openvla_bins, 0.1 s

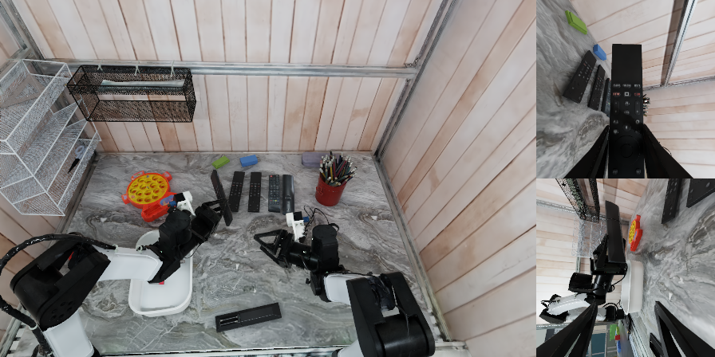R -17 177 822, -91 -20 36, 19 55 81, 74. L -136 81 881, 52 -53 67, 33 -59 -73, 41. Camera 879, 3 -64 -77

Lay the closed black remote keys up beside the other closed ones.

130 137 126 130 130 116 163 126 124 134 126 117 137 77
